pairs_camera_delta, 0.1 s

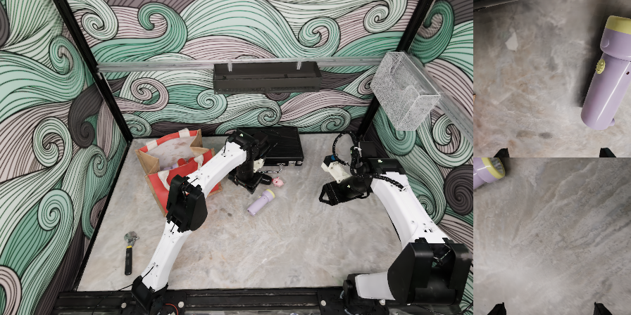R 305 128 820, -27 40 88, 91 -18 36, 58. L 31 111 926, 2 62 78, 81 45 -38, 60. Camera 879, -3 -66 -75

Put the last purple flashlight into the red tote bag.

R: position x=+0 y=+0 z=+0 rotation rx=+0.0 ry=+0.0 rz=-0.1 grip=+1 | L: position x=+17 y=-9 z=+0 rotation rx=+3.0 ry=+4.9 rz=+1.0 grip=+1
